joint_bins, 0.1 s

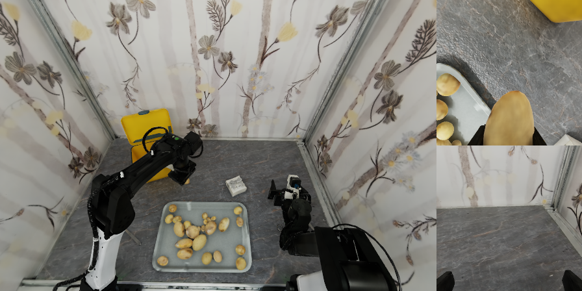R joints -2 87 12 67 4 0, 366 -327 131, 98 -10 -15, -10 -100 1, 95. L joints -30 125 117 -79 -4 -90, 386 95 124, 10 5 -99, 86 -51 6, 37. Camera -44 -50 803, 68 0 -73, 1 -100 1

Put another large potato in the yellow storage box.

128 128 128 128 128 128 255 134 129 131 129 128 134 86
